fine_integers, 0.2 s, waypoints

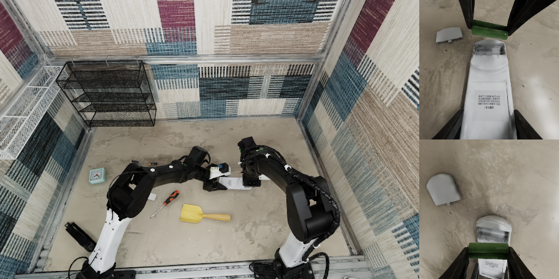R 338 -232 63, 23 -5 -97, -97 9 -23, 43. L 353 -130 16, -7 -82 -56, -100 10 -2, 54. Camera -113 -54 891, 63 -2 -78, -5 -100 -1
33788,-23185,6260,-20127,22118,-2828,4262,35335,-13014,1620,15355,-17108,8327,5433

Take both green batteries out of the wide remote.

33882,-23222,6232,-20153,22122,-2771,3692,35335,-13014,1625,15354,-17108,8328,1393
